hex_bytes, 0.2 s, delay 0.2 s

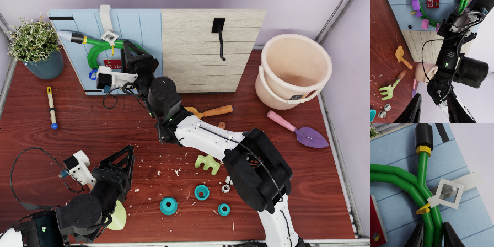R -120 577 493, -50 -17 85, 37 -93 3, 25. L -95 619 219, 39 18 90, 4 -98 18, 35. Camera 861, 5 90 44, 100 -5 0

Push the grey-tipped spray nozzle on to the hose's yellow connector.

7DC7E6823800800800FFF800800800800800800966
